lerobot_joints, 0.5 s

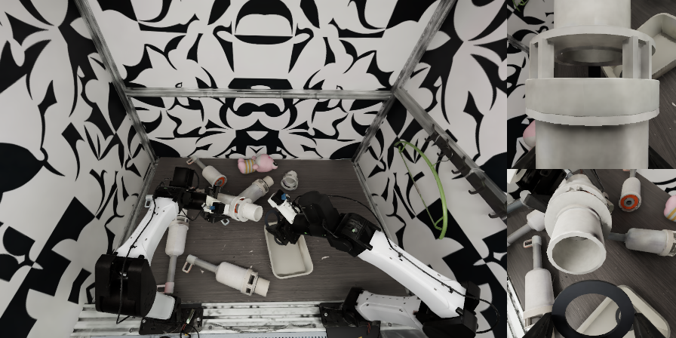R joints 48 68 72 -45 -5 -2, 222 -38 279, 44 61 -66, 79 -61 -3, 63. L joints -8 87 71 -46 59 101, 311 116 233, 12 -88 -45, -78 20 -60, 72. Camera -91 66 900, 65 -5 -76, -3 -100 4
{"right_j1.pos": 48.2, "right_j2.pos": 68.4, "right_j3.pos": 71.7, "right_j4.pos": -45.0, "right_j5.pos": -5.4, "right_j6.pos": -1.6, "right_grip.pos": 73, "left_j1.pos": -7.7, "left_j2.pos": 86.7, "left_j3.pos": 71.2, "left_j4.pos": -45.7, "left_j5.pos": 59.4, "left_j6.pos": 100.6, "left_grip.pos": 82}

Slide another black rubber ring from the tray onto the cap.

{"right_j1.pos": 49.2, "right_j2.pos": 70.8, "right_j3.pos": 72.5, "right_j4.pos": -36.7, "right_j5.pos": -7.4, "right_j6.pos": -3.9, "right_grip.pos": 65, "left_j1.pos": -7.7, "left_j2.pos": 86.7, "left_j3.pos": 71.2, "left_j4.pos": -45.7, "left_j5.pos": 59.4, "left_j6.pos": 100.6, "left_grip.pos": 66}
